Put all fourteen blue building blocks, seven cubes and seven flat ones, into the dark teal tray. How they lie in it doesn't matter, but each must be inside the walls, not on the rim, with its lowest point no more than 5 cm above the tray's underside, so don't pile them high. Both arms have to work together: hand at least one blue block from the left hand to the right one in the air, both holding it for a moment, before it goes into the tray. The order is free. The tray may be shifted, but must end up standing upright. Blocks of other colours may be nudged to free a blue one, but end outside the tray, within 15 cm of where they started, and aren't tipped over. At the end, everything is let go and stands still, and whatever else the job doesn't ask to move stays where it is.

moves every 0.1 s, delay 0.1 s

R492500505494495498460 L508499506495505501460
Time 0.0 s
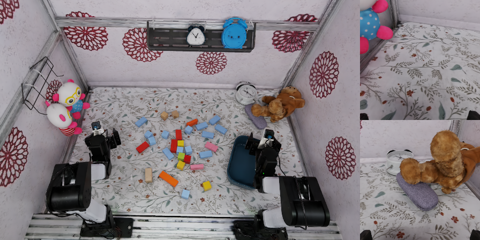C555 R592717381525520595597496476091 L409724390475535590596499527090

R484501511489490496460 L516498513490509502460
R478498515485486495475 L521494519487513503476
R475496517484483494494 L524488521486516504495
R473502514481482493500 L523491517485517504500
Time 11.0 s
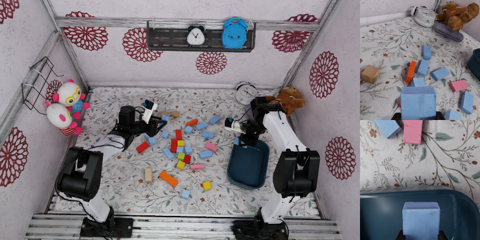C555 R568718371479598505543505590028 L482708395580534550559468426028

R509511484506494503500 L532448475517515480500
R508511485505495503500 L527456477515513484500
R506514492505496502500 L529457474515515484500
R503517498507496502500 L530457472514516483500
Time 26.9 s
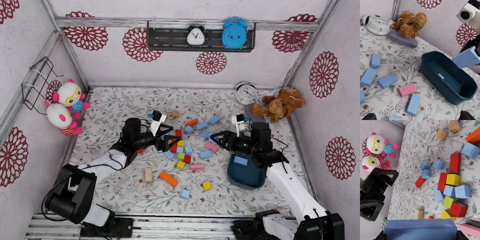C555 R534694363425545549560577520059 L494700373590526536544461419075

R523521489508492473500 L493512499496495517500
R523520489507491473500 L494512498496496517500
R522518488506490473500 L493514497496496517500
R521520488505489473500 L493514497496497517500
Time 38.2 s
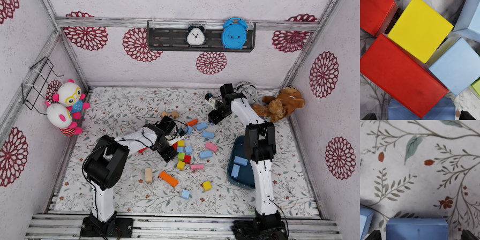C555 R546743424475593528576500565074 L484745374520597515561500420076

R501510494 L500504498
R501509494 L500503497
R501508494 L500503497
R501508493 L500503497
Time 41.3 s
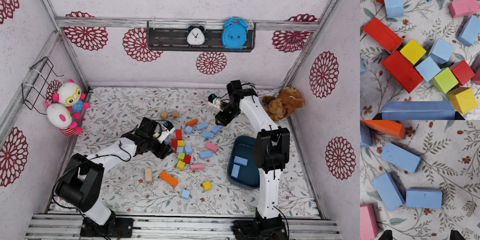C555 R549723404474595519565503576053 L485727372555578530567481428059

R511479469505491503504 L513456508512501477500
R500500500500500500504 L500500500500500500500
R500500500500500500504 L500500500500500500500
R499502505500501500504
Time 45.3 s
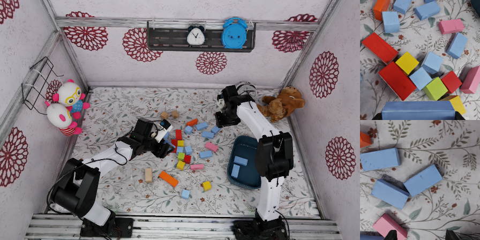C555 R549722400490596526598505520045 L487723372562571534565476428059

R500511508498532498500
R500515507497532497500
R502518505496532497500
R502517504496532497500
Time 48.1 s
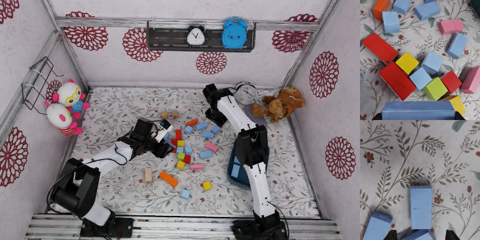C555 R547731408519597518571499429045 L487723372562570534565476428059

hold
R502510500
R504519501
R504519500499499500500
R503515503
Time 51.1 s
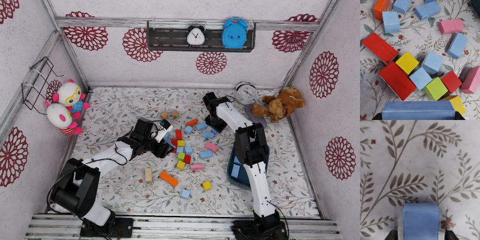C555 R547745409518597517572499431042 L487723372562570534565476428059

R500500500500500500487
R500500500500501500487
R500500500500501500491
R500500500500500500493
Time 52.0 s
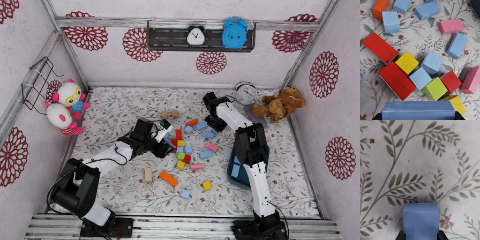C555 R548743408518597516572498431028 L487722372563570534565476428059

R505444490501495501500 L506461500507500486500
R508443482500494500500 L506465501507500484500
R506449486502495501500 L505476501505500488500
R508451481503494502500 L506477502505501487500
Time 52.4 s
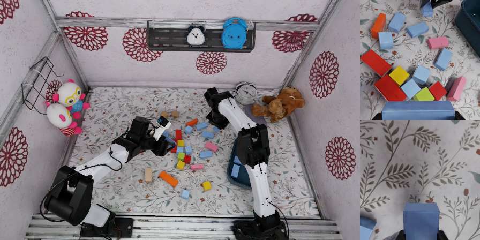C555 R549734405518597514575496434028 L488714371570561537562472427059

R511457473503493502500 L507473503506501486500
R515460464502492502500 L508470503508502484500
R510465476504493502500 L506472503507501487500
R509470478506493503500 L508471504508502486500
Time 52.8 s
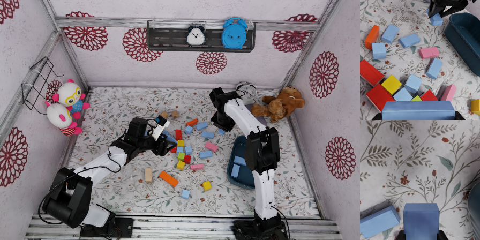C555 R553726395517598512578494438028 L490710371577552537558467425059

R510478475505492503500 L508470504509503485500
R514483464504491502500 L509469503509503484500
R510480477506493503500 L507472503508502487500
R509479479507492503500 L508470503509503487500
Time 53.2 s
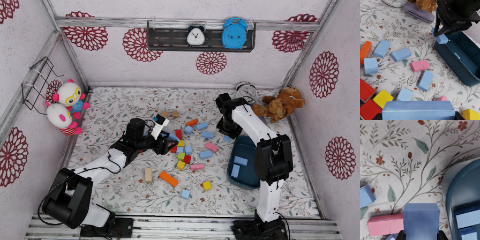C555 R557723382516598511582493444028 L493705371584539537551463422059

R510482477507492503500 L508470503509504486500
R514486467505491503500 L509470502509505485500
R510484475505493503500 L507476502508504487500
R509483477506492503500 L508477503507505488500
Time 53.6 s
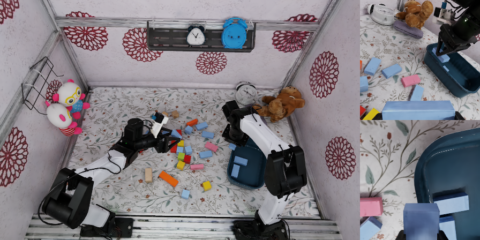C555 R562721371514598512586494449028 L496698371590526536544463418059

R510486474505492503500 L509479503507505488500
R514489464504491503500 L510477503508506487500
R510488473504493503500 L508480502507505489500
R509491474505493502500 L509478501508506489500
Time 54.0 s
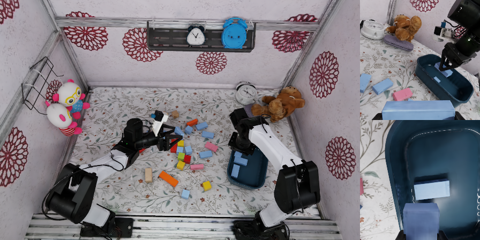C555 R565720362512598513588496454028 L498695372593516533536462415059

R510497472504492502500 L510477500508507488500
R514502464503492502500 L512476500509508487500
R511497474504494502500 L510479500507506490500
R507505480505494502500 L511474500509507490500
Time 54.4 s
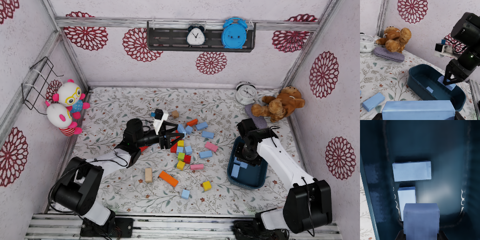C555 R569721351510599513591496458028 L501691372596506528528463411059

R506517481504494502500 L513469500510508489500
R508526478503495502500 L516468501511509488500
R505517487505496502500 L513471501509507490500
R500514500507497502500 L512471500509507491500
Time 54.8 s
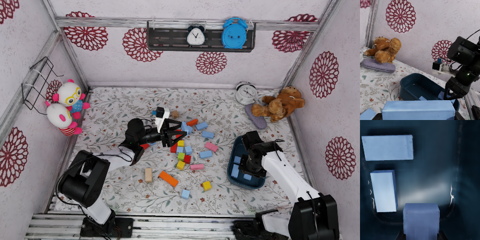C555 R573728341510599511592495462028 L504687372598496521518465408059

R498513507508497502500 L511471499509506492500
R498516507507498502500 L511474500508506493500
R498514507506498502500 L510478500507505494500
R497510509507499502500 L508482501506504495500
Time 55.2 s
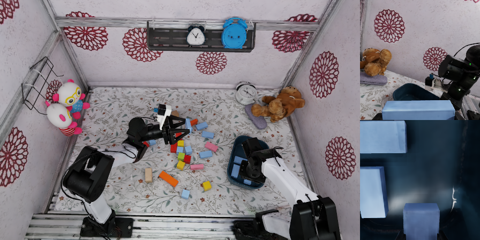C555 R573734339509599512593496463028 L507682372598488514510470405059

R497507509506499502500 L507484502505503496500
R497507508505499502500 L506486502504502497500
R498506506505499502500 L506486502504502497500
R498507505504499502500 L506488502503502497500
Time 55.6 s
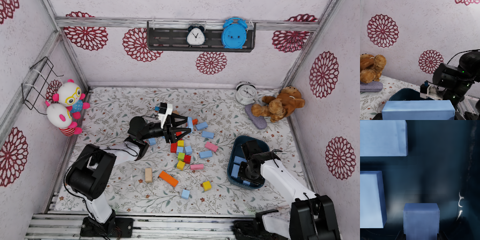C555 R573738339509599514593497463028 L508679371598485510505473404059

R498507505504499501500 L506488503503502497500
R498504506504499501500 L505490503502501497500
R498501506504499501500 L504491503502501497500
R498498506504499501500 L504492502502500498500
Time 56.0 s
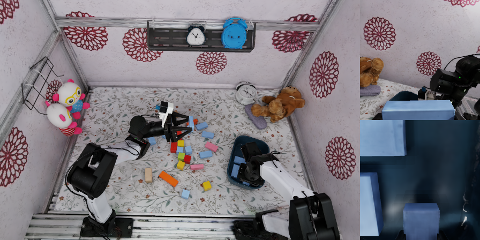C555 R573740339508599514593497463028 L509677371598484508503474403059

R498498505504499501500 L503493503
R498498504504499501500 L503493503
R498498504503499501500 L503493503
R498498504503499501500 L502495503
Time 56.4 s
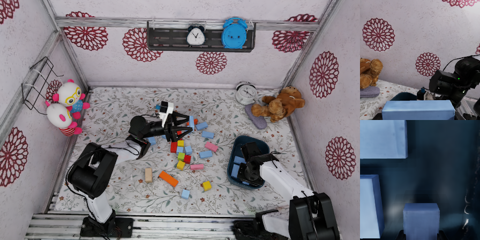C555 R573741340508599515593498463028 L510676371598483507502475403059

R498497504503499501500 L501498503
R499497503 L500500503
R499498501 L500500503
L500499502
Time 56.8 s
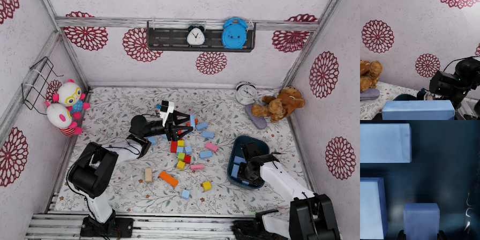C555 R573740341507598518593499464028 L510676371598482506502476403059

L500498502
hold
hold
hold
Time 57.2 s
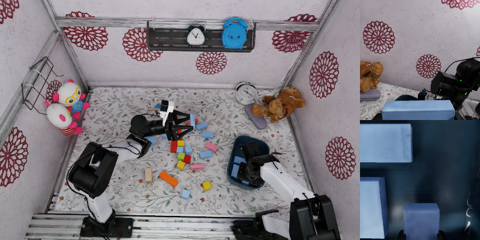C555 R573740341507598518593500464028 L510675372598482507503476403059

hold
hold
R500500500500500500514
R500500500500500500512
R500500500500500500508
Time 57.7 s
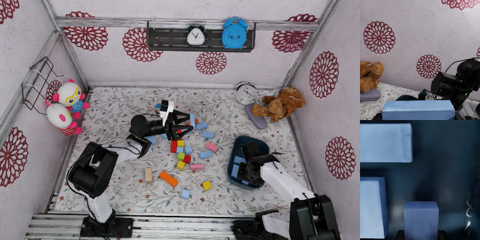C555 R573740341507598518593500464039 L510675372598482507503476403059

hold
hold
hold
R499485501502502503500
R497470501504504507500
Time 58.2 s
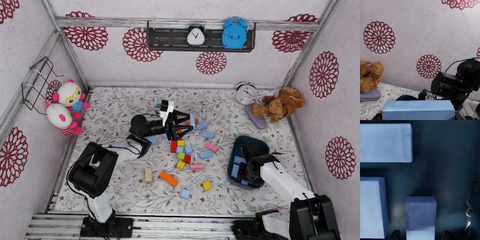C555 R573740341507598518593500464039 L510675372598482507503476403059

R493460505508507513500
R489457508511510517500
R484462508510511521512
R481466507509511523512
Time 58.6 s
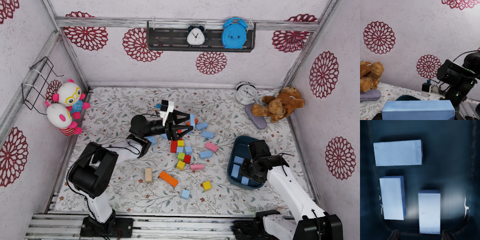C555 R571729342497596528590514460041 L510675372598482507503476403059

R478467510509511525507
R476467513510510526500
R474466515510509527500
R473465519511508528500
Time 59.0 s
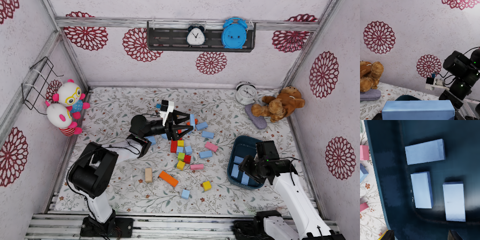C555 R566722343480591537580537453050 L510675372598482507503476403059

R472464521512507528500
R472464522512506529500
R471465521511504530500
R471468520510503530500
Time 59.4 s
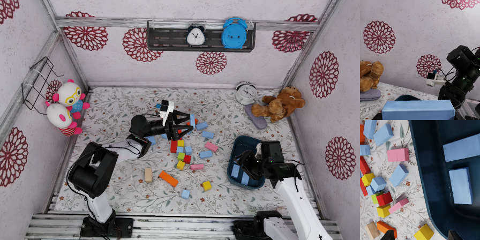C555 R559714348462579548564560453050 L510675372598482507503476403059

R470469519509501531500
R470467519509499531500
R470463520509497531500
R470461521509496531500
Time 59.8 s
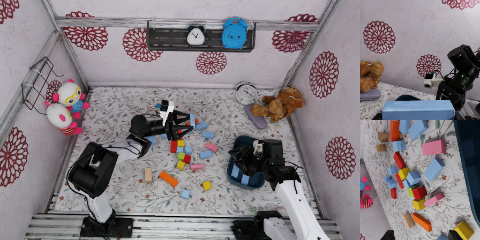C555 R551708352443562554544578456050 L510675372598482507503476403059

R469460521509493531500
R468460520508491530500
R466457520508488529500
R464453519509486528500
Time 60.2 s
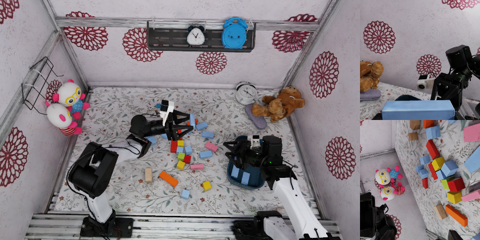C555 R543699359425539554519590461050 L510675372598482507503476403059

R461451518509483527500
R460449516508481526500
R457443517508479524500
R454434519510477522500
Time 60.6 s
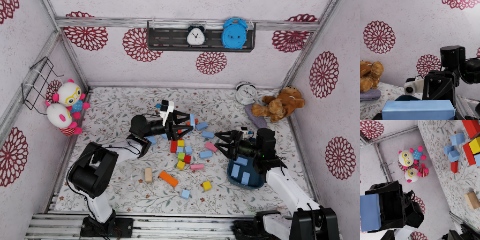C555 R533693364413521544504593463050 L510675372598482507503476403059

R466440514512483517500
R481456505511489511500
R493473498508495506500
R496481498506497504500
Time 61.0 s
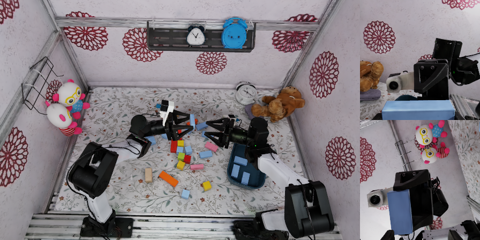C555 R524681369405505531494594468050 L510675372598482507503476403059

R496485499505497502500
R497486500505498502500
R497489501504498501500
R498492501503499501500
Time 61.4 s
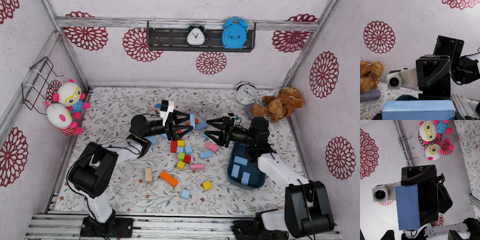C555 R523678369404502529493595471050 L510675372598482507503476403059

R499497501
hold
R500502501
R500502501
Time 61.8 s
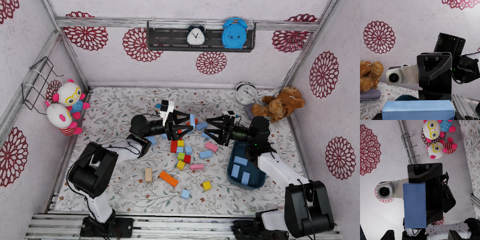C555 R523677369404501529493596472050 L510675372598482507503476403059

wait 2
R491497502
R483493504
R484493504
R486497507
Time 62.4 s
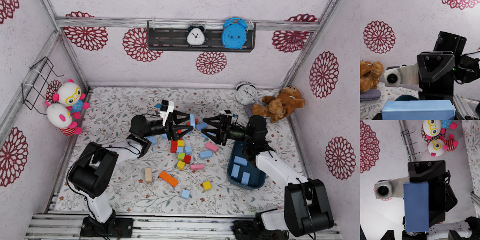C555 R518675368403501526494596473050 L510675372598482507503476403059

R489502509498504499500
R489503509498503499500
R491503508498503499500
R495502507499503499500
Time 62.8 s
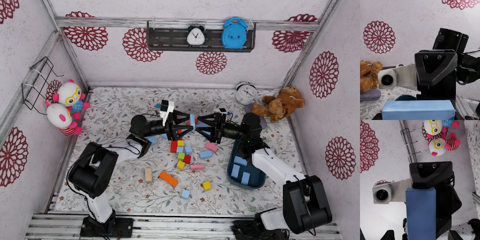C555 R515675369403501526494596473050 L510675372598482507503476403059

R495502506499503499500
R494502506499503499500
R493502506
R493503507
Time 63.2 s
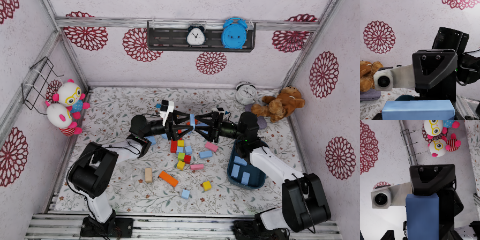C555 R512674370404501526494596472050 L510675372598482507503476403059

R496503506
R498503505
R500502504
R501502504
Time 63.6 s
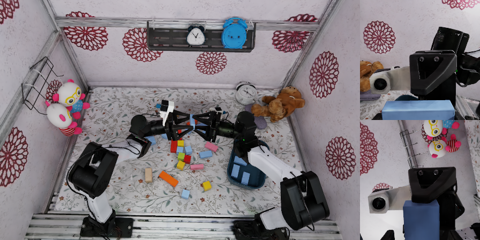C555 R511675371404502527494596472050 L510675372598482507503476403059

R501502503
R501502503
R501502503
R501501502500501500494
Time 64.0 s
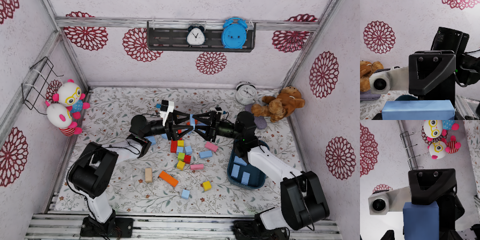C555 R511675372404502528494596472050 L510675372598482507503476403059

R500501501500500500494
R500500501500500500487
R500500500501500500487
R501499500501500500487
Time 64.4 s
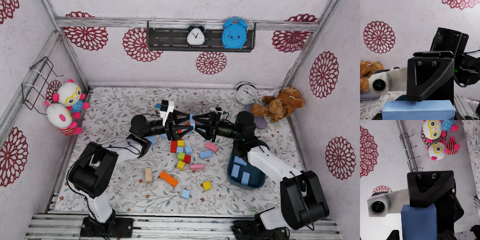C555 R511675372404502529494596471038 L510675372598482507503476403059

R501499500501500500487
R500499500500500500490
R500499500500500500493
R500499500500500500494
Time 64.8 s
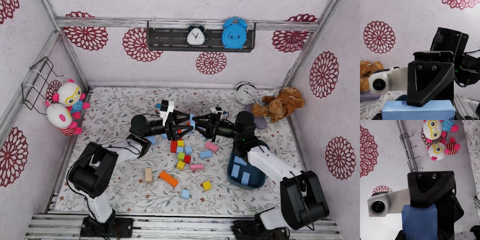C555 R511675372404502529494596472028 L510675372598482507503476403059

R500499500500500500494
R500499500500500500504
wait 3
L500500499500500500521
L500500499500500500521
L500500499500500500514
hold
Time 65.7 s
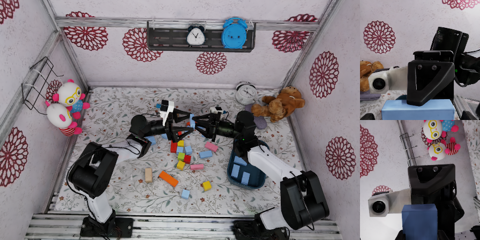C555 R511675372404502529494596472028 L510675372598482507503475403079

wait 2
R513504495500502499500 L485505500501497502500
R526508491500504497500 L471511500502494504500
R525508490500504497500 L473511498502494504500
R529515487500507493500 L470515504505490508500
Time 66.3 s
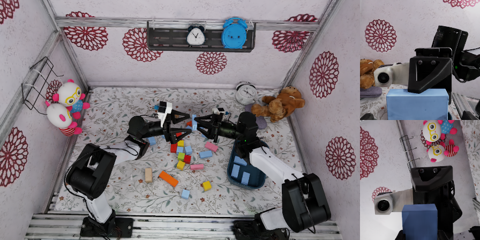C555 R514676372405503532494596472028 L507677371598483510505476403080

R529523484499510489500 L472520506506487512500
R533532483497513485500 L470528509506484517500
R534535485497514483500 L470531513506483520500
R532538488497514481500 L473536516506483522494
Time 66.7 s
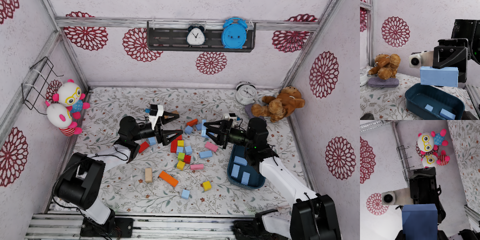C555 R524678366410512542501597475028 L497679373597493522521486403080

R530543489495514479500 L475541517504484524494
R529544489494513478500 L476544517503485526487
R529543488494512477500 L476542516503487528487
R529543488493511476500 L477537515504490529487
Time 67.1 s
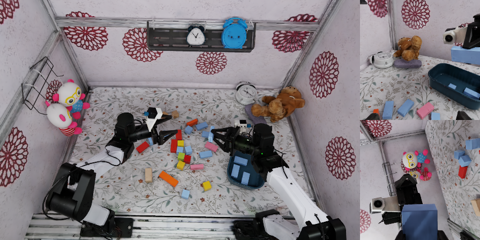C555 R531684363419526552514595473028 L492687377594509534534496406067

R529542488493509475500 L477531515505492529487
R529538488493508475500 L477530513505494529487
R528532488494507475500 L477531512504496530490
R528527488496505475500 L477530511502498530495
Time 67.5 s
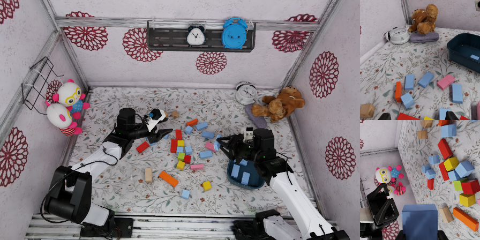C555 R538695360432547556532588464028 L487694381585531542541512409048

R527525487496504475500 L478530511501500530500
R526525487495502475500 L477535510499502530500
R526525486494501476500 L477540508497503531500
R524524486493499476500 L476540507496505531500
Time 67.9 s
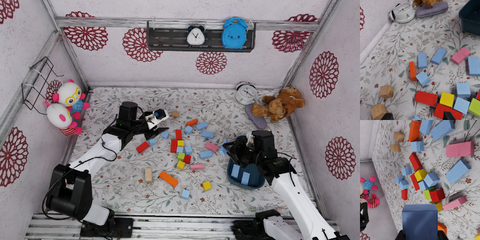C555 R545701357447564556549577459028 L483699385575549545535528411045

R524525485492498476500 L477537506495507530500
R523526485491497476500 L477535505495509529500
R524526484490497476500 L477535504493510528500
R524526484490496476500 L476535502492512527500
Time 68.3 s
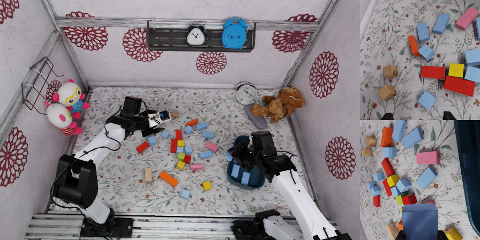C555 R552707354462577551565561455028 L479705389561568541521536409045

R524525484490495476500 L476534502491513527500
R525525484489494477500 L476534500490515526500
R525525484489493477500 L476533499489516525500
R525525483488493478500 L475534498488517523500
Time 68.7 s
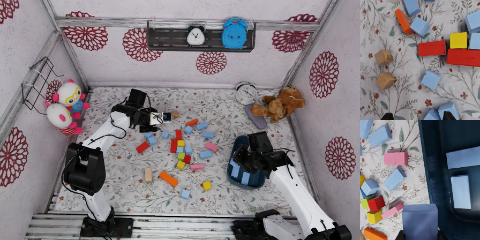C555 R558713350478588542578541454028 L475712393547582532500536407045

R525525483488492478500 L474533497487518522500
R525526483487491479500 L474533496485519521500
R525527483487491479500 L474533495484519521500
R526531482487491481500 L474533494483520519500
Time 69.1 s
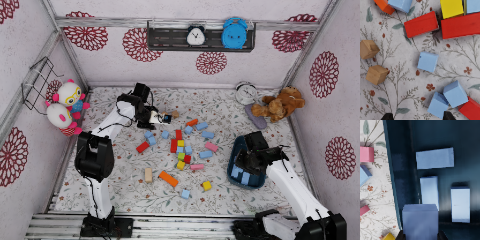C555 R564720347493595531588521457028 L470718398534592520478529407045

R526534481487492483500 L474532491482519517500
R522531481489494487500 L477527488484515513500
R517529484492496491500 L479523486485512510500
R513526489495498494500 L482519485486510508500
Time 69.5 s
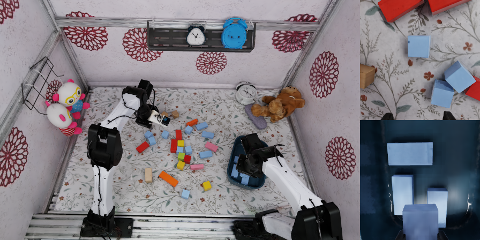C555 R569728344504598521593504464028 L466724401522597509459517410045

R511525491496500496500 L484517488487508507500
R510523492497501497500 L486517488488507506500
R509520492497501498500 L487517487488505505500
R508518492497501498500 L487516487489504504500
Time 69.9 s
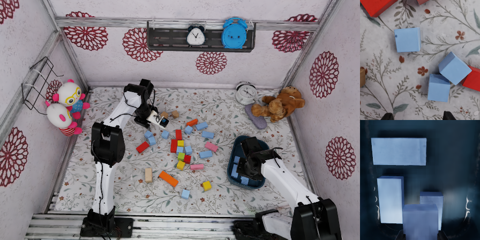C555 R571733343506598520594502465028 L464726401516599503451511414045

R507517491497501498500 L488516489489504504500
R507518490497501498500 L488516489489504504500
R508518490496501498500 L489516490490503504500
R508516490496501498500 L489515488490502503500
